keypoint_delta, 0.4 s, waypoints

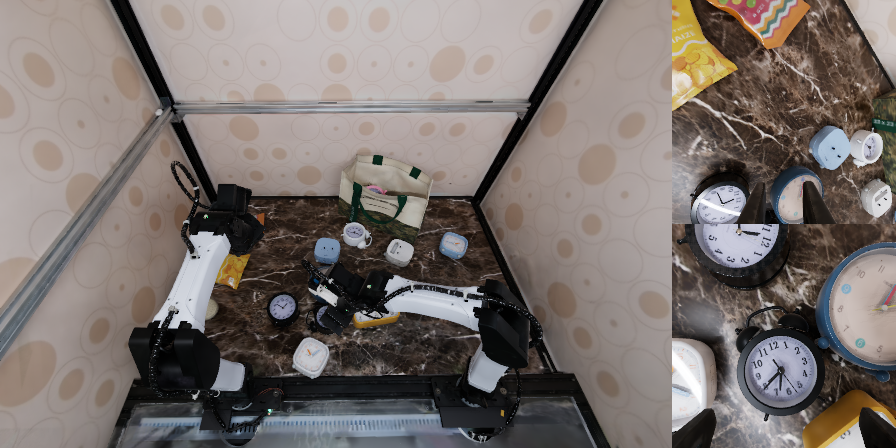R 2 780 321, -36 91 20, 49 0 87, 93. L -229 642 476, 3 86 51, 67 -40 62, 23. Camera 882, 1 77 64, 100 -1 0

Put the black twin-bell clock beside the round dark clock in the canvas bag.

R486563500498500496506501502 L500500500503498503497502497
